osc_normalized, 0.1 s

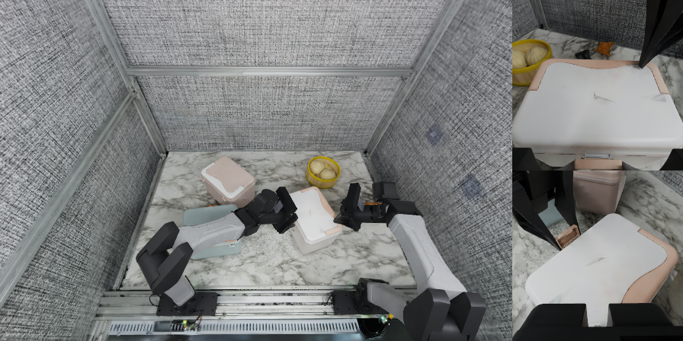R 234 -232 168, 34 69 -64, 89 -45 -1, 0. L 256 -65 137, 30 -82 -48, -94 -35 1, 42. Camera -121 66 900, 63 -1 -77, -1 -100 0

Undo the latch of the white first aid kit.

[0.003, 0.000, -0.001, 0.000, 0.000, 0.000, 1.00, -0.002, 0.002, -0.015, -0.012, -0.006, -0.002, 0.06]
